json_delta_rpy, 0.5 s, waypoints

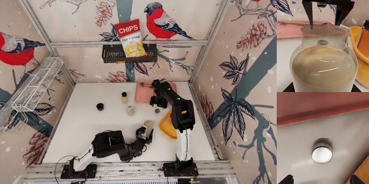R 406 -209 77, 5 -4 -100, -30 -95 2, 72. L 245 -121 43, 88 -47 -10, -46 -88 9, 63. Camera -124 -55 883, 65 0 -76, -2 -100 -1

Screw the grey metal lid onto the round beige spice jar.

{"right": {"position": {"x": 2.6, "y": -1.4, "z": -61.0}, "rotation": {"roll": 2.2, "pitch": 3.0, "yaw": 2.5}, "grip": 0.84}, "left": {"grip": 0.54}}
